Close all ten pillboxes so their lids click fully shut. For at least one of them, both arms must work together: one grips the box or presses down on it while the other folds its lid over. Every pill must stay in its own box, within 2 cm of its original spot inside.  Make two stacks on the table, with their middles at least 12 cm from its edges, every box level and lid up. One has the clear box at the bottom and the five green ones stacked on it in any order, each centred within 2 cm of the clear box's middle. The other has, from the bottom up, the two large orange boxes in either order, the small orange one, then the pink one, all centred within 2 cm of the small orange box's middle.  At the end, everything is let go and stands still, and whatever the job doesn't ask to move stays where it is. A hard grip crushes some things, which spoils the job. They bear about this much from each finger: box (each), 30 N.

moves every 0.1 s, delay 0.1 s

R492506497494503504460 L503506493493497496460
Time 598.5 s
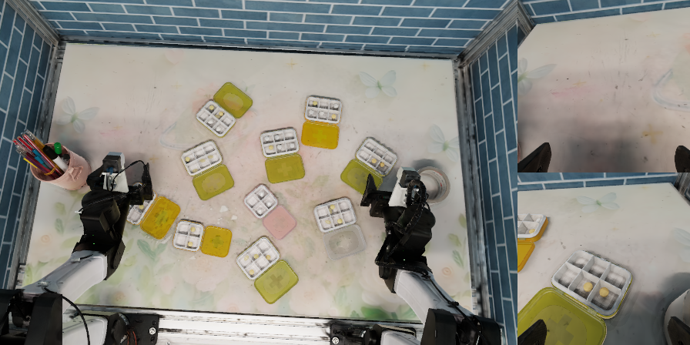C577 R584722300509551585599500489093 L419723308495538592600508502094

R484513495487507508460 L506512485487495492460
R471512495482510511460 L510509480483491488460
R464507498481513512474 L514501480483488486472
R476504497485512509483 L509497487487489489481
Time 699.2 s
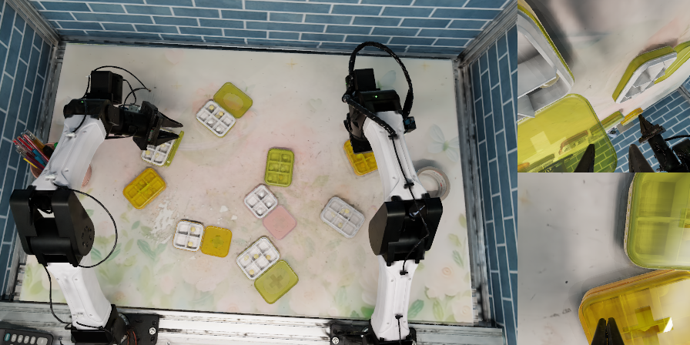C577 R569730322518598501511499401001 L452719329568572512535453581026

R501505498 L500498501
R501505498 L500498501
R500505498 L491496503
R501505498 L482493506
R501505498 L478488507
R501505498 L479486504
R500505498 L490488496498500505500
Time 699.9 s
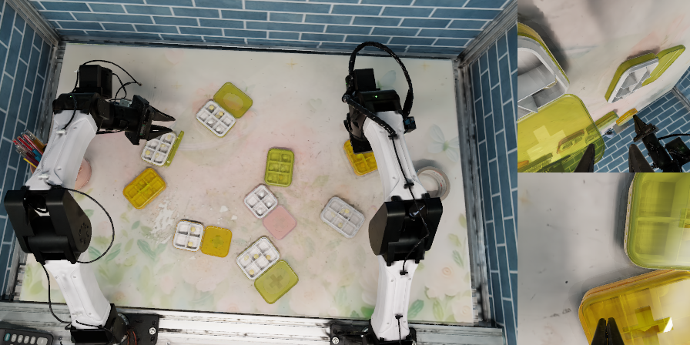C577 R569730322518598501511499401001 L446716333568572515533452581026

R500505498 L500490490496498509500
R501505498 L506491487495495516500
R501505498 L509486486495492522500
R500505498 L513481484497491526479
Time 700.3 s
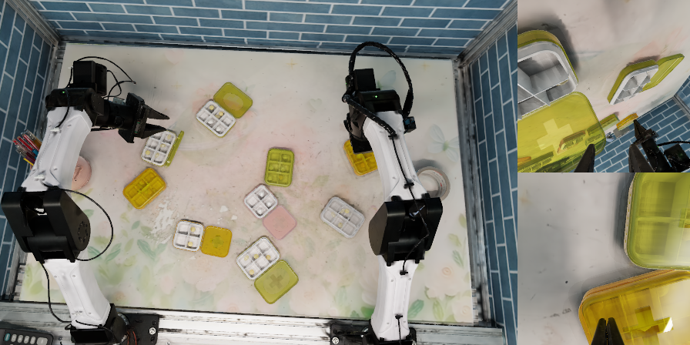C577 R569730322518598501511499401001 L445715332562577513534458584026

R500505498 L514480483498489528479
R501505498 L512487482497487529490
R501505498 L509495481496486530500
R500505498 L507499481496485530505
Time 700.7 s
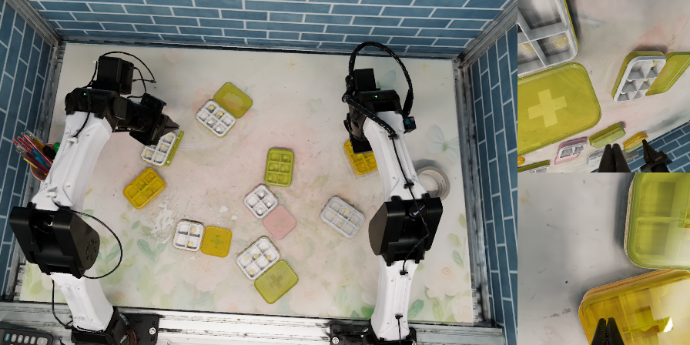C577 R569730322518598501511499401001 L453710328541590515538469587001

R500505498 L505497481496485531505
R501505498 L505493483498485531500
R501505498 L505490487500486531500
R500505498 L501501487499486531500
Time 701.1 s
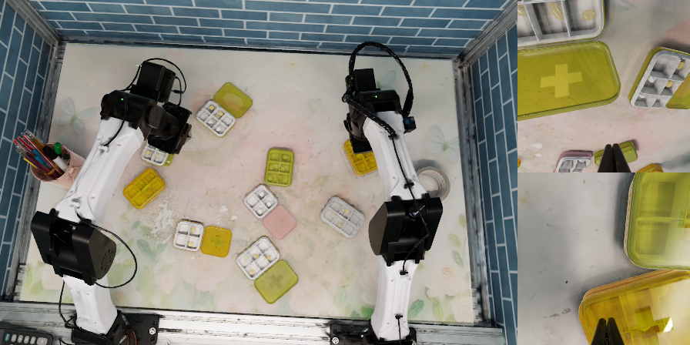C577 R569730322518598501511499401001 L460710323516598513536482591001

R500505498 L497516487497486532500
R501505498 L489528487495485533500
R501505498 L485529489495486534500
R500505498 L485525494497487531500
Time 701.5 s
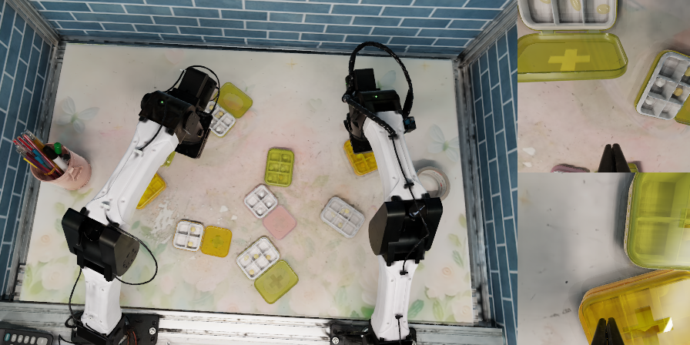C577 R569730322518598501511499401001 L465714321490599512530492595001

R501505498 L487520498499489529500
R501505498 L486518498500492523500
R500505498 L485516496500495518500
R501505498 L484513494499497514500
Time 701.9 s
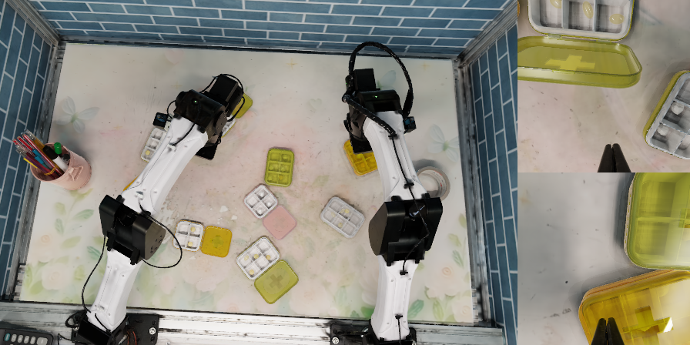C577 R569730322518598501511499401001 L466722322470595508522498597001

R501505498 L486508496500498511500
R501505498 L486509496499499510500
R500505498 L486512495498500509500
R501505498 L485513496498500509500
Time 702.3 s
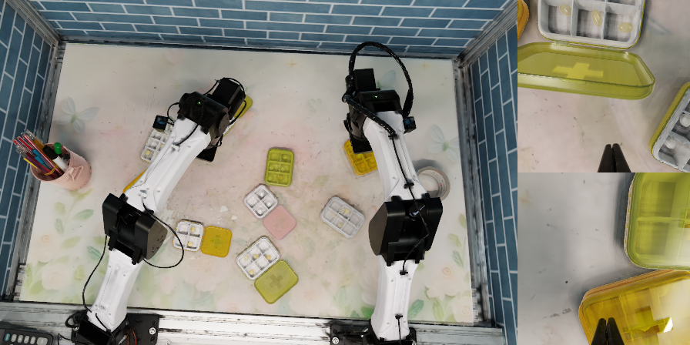C577 R569730322518598501511499401001 L464724321466594507520500598001

R501505498 L486512497499501508500
R501505498 L487509498500501507500
R501505498 L488506499501501507500
R500505498 L489500501502501506500
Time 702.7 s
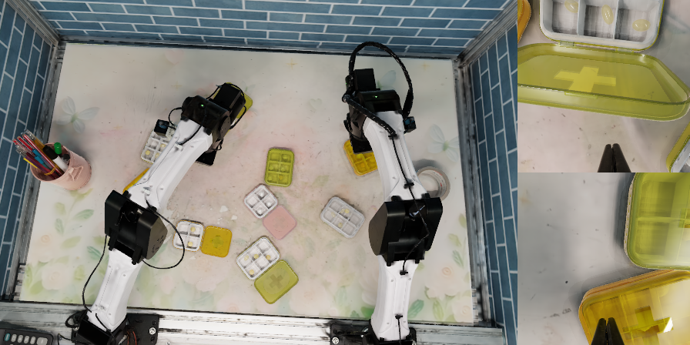C577 R569730322518598501511499401001 L463729319464593504520504598001

R500505498 L490495502503501505500
R501505498 L490493501502501505500
R501505498 L489493501502501506500
R500505498 L489491501502501506500
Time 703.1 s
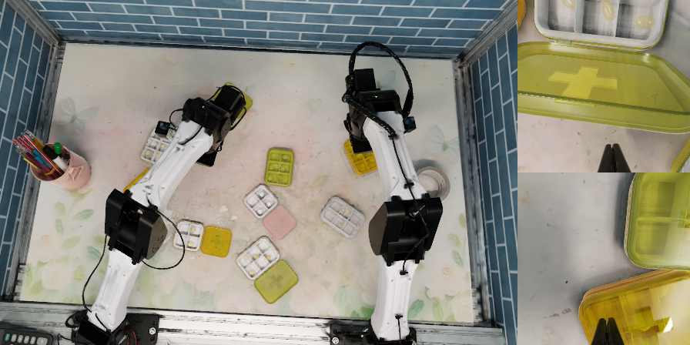C577 R569730322518598501511499401001 L463730319463593504520504598001

R501505498 L490492500502501505500
R501505498 L493493499501501504500
R500505498 L495493499
R501505498 L499492501
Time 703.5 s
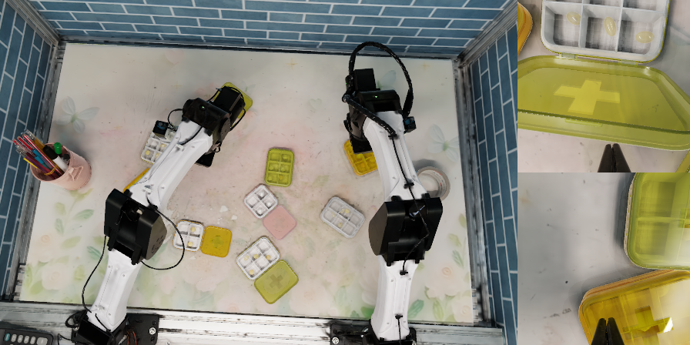C577 R569730322518598501511499401001 L460730319459591505520504598001

R501505498 L500493500
R500505498 L501495500
R501505498 L502497500
R501505498 L502498501
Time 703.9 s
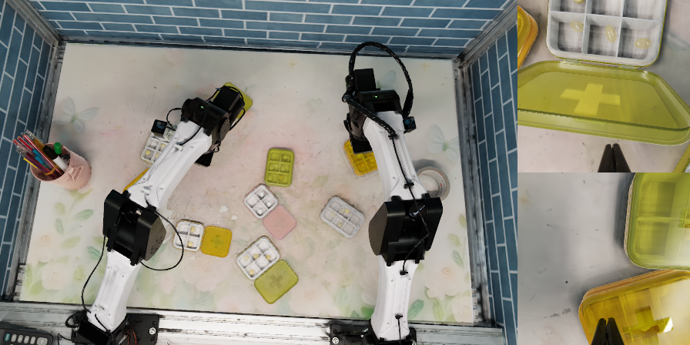C577 R569730322518598501511499401001 L460729319458591506520503598001

R501505498
R500505498
R500505498
R501505498
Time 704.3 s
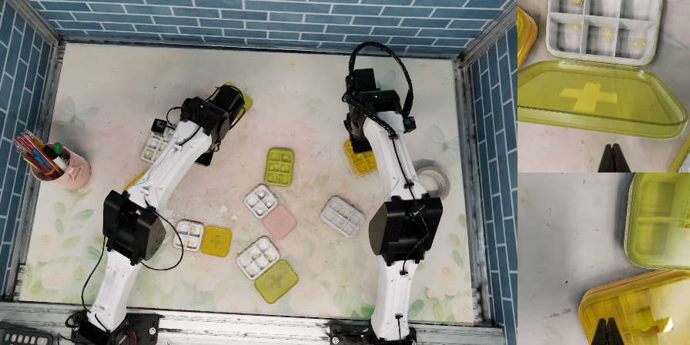C577 R569730322518598501511499401001 L460728320459591506521503598001

R501505498
R500505498
R501505498
R500505498
R501505498
R501495498 L495501502
R500484498 L489501504
R501472498 L485499505
R501459498 L483497506
R501462496494477500526 L485494506
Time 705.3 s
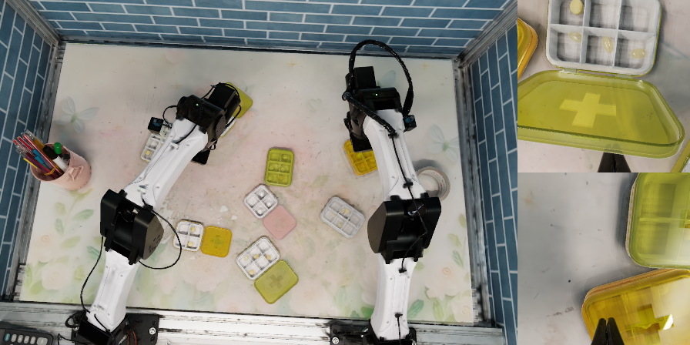C577 R569728323518598500511498401001 L457728320459591506520503598001

R501472493488454499526 L488492505
R501485489481436497514 L490491504
R501488491480427497500 L490490504
R492488495492440497500 L488488505
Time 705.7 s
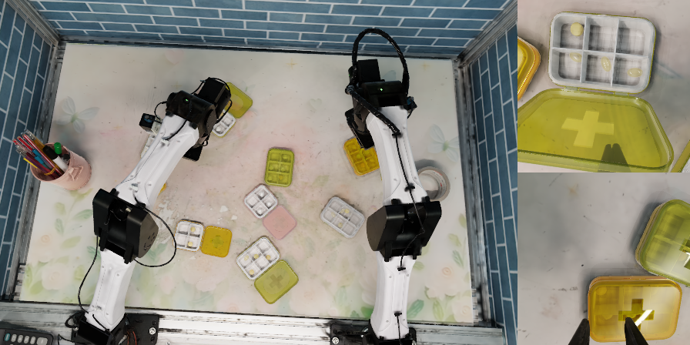C577 R571722324519598497557487419026 L453726322459591505521503598001

R483488498504454497500 L487487505
R473482491513467499500 L486488505
R464466498523472501500 L486490504
R464466500522478502500 L489492503
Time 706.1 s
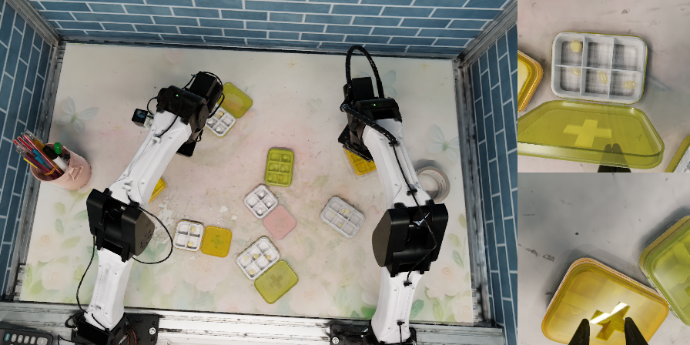C577 R569728316522598497581480445026 L450723324459591506520503598001

R464469501523481503500 L487493504
R466472498522483504500 L485494505
R468474493519484504500 L485495506
R465471492520484504500 L480497508
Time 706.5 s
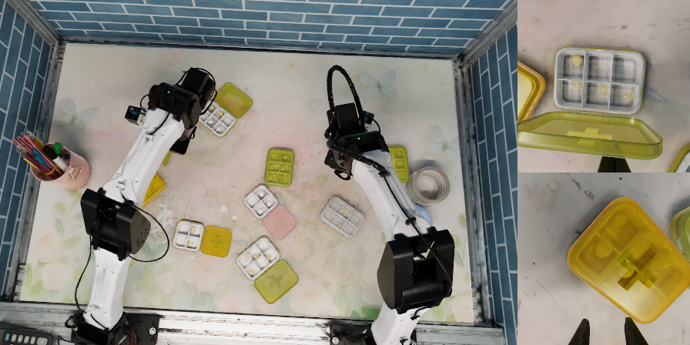C577 R559728307520597512592486463026 L446722325459591505520504598001

R462471492521483505500 L478500509
R464472490519484505500 L479502509
R464473489518484506500 L479508510
R463474489518484506500 L479514510
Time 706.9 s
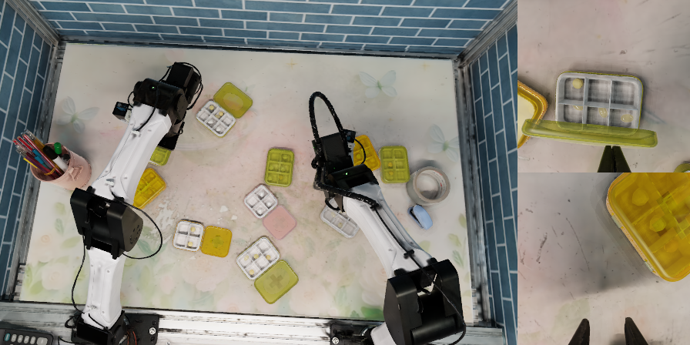C577 R551728300516596523597489476026 L440722327459591505520504598001

R465476487517485506500 L482516510
R463476485517485507500 L485518510
R462476485518485507500 L488518510
R464476486517486507500 L491518509
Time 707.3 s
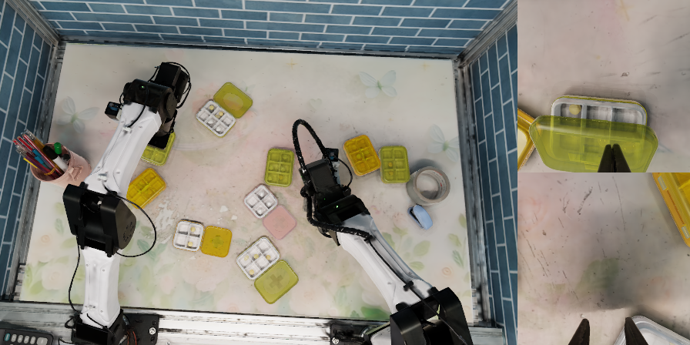C577 R543728292510594533599492491026 L434726328459591504520505598001

R465477486516486507500 L494517507
R468477489515488508500 L495516507
R472478490514489507500 L495517506
R475478493513491507500 L495516506
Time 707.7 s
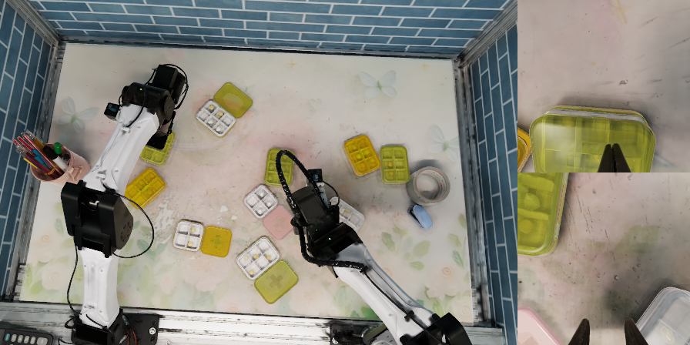C577 R535729282502591541600495507026 L432730329460591505521504598001

R478479496511493506500 L496513504
R482479498509495506500 L497510503
R484480499508496506500 L498509502
R486481499508497506500 L498509501
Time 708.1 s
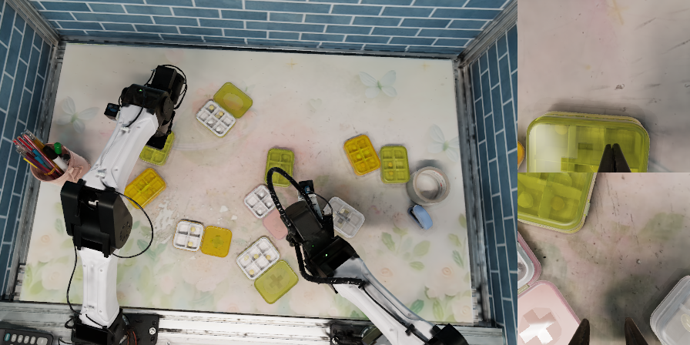C577 R531729279499590543599495513026 L432731330460591506521503598001

R487481499507497506500 L498509501
R487481499507497506500 L498509501
R487481500507497506500 L498508501
R487481500507497506500 L498508500
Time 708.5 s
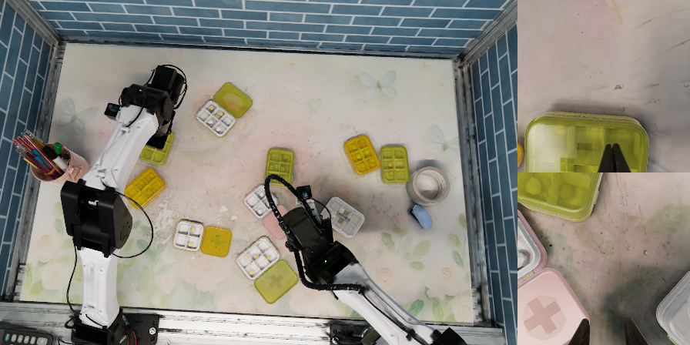C577 R530730276498590544599495516026 L432731330460591506521502598001

R488480502507498506500 L498508499
R488479505507498506500 L498508499
R489479506507499506500 L498508499
R489479506506499506500 L498507498
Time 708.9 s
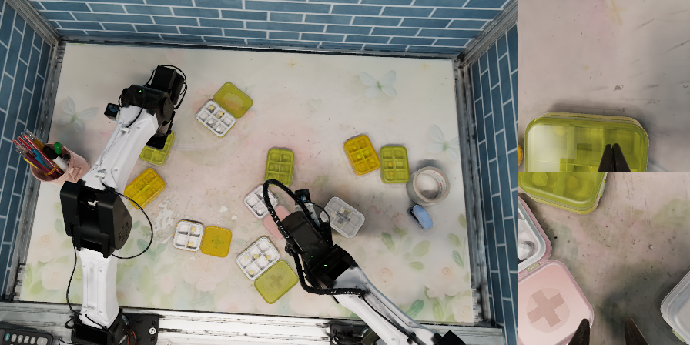C577 R530730275497590544598495517026 L432731330460591507521502598001

R490480506506499505500 L498507498
R490480506506499505500 L498507498
R491482506505499505500 L498507498
R493487506504500504500 L499507498
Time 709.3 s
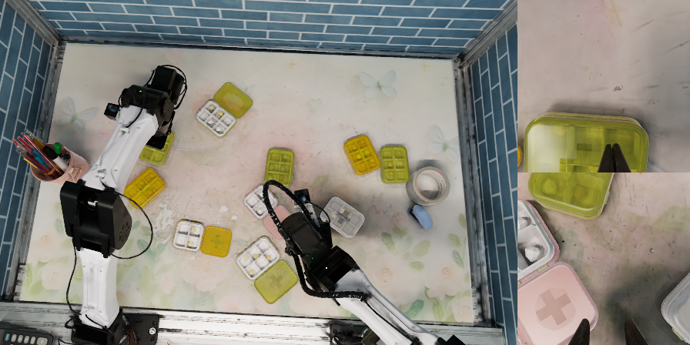C577 R529728275495589546598497518026 L432731331459591507521502598001

R495492505502500503500 L499507498
R496495504 L499507498
R496496503 L499507498
R498498501 L499507498
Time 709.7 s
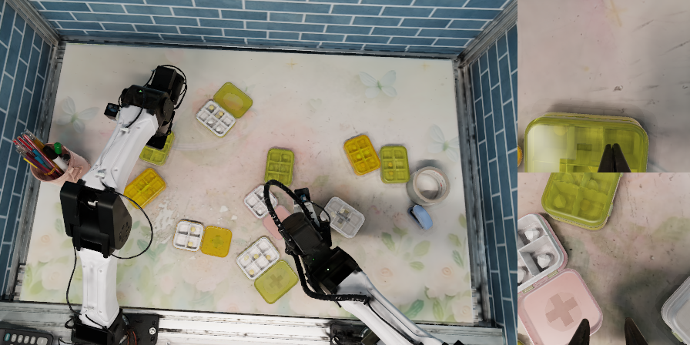C577 R528725277492587549598498518026 L432731331459591507521502598001

L499507498
L499507498
L499507498
R497508499 L499495496497499500500
R496515499 L499482495497499499500
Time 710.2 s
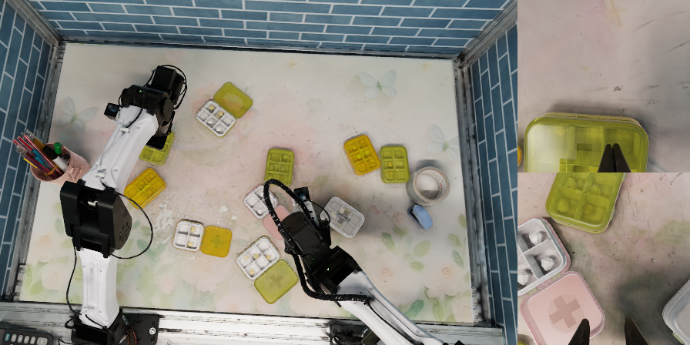C577 R527725277492587549598499518026 L432731331459591507521502598001

R496520499 L503475503503499495500
R499527497 L507470511510498491500
R503528495498501498500 L509463511516498487500
R503524495 L511452511521497483500
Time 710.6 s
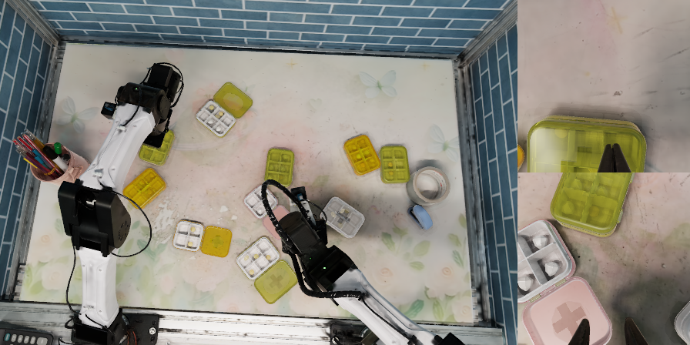C577 R525728278490586550598500519026 L431730331461592507520501598001

R503518496 L511438511526497480500
R503513497 L512434516528496480500
R504512496 L512445515524497483500
R505512495498501497500 L512454514521498485500
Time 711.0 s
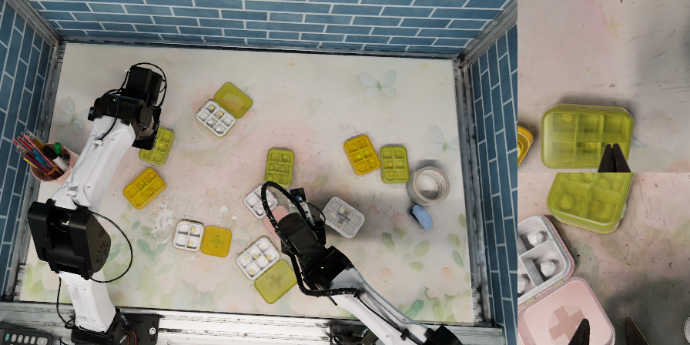C577 R525730278489585551598501519026 L430717331474594523515480597001

R506513494497501497500 L512463510517499486500
R506513494497501497500 L510464507515499487500
R506511494497501497500 L509460508516499488500
R504507496 L510462509514499490500
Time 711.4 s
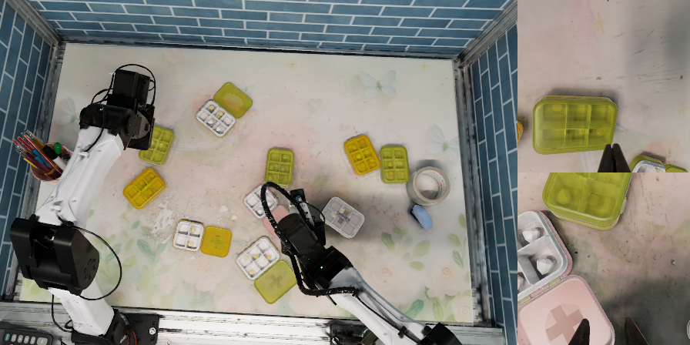C577 R525732277491586549598500519026 L431715331480593530512472595001

R502502499 L509465506512499492500
R502501499 L507468504510499493500
R502501499 L505470500509499494500
L504469499509499494500
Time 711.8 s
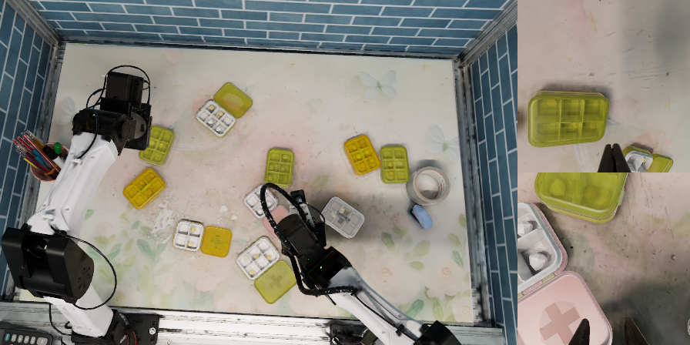C577 R526733277492587549598499518026 L431712331483592534510467594001

L504467499509499494500
L506469502509499494500
L507471504508500495500
L508474505507500495500
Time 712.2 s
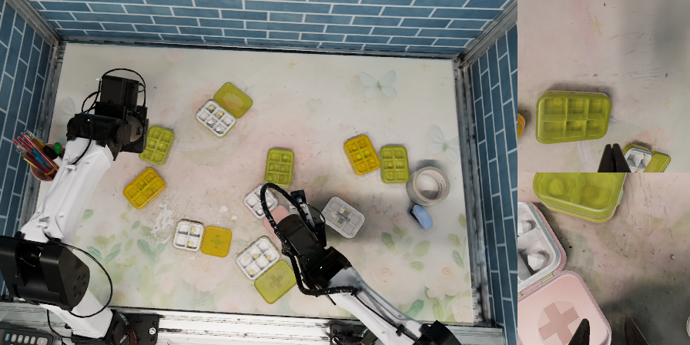C577 R526733277492587549598499518026 L430710329484592536509465593001

L507475505507500495500
L507475505507500495500
L507475505507500495500
L506476505507500496500
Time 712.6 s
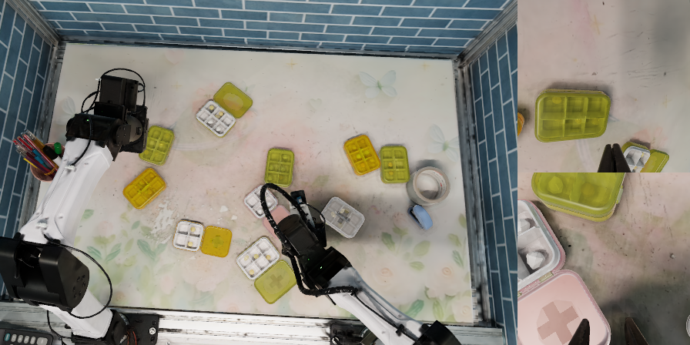C577 R526733277492587549598499518026 L430709329485592537509464593001

L505480505506500497500
L504487504504500498500
L503494504
L502499502
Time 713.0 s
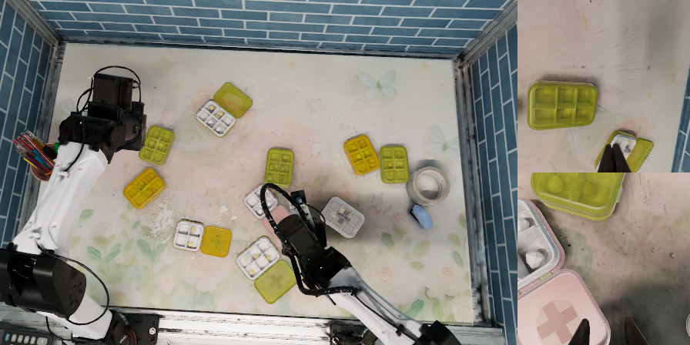C577 R526733277492587549598499518026 L431704330488590541507459591001

hold
L501502500
hold
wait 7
R499500500500500500478
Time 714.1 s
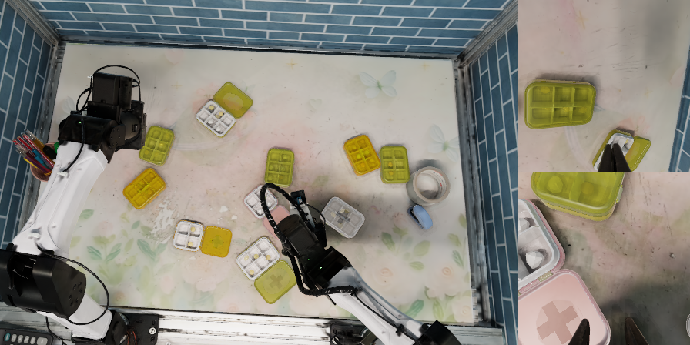C577 R526733277492587548598499518026 L431703331488590542507459591001

R500500501500500500478
R500500501500500500491
hold
hold
